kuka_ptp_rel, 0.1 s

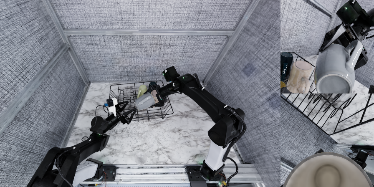R joints 27 111 108 -60 -48 83, 337 14 262, -5 79 -61, -70 -46 -54, 79. L joints -15 72 16 70 35 -31, 288 121 263, 61 -77 19, -77 -51 38, 95. Camera -61 65 795, 64 0 -77, 0 -100 0

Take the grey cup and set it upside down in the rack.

R: PTP_REL {A1 -0.23, A2 0.51, A3 0.73, A4 -0.35, A5 -0.14, A6 0.13}
R: GRIP(38.0)
L: PTP_REL {A1 0.05, A2 0.30, A3 0.07, A4 0.39, A5 0.06, A6 0.00}
L: GRIP(95.2)
